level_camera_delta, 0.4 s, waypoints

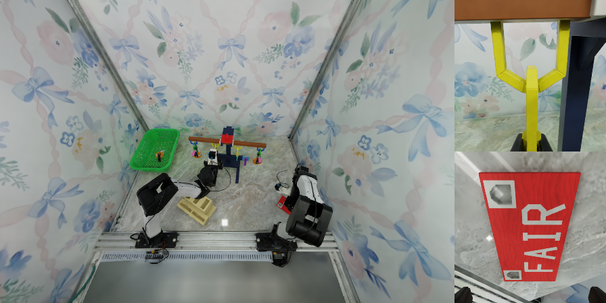R 371 823 293, 17 98 -13, 64 -1 76, 91. L -66 671 531, 11 -12 99, 99 2 -11, 12. Camera 898, 0 78 63, 100 0 0

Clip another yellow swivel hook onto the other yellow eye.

R500500500500500500501 L499497500501500499488
